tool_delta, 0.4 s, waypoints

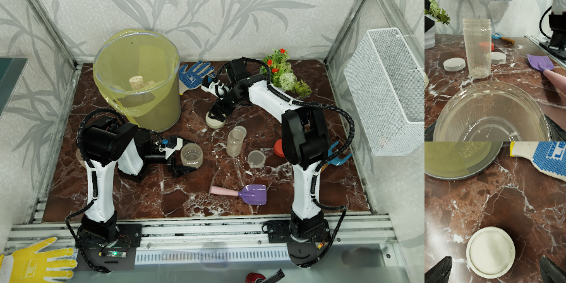R 27 805 571, -48 84 25, 47 1 88, 93. L -61 850 385, 99 11 4, 5 -6 -100, 93. Camera 887, 1 89 46, 100 -1 0

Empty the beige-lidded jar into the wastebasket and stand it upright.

R500500500500500500501 L523501493498500500501
